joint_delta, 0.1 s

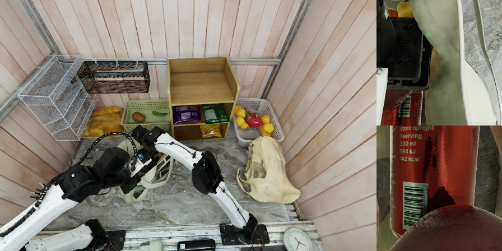R joints 52 138 134 -73 -14 -74, 289 128 98, -6 32 -95, 80 58 14, 71. L joints -46 57 64 -60 -1 10, 185 121 227, 43 -41 -81, -79 -60 -12, 3. Camera -119 -55 879, 64 -3 -77, -4 -100 0

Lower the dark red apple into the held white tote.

R503512506500505503489 L496504502489490501497
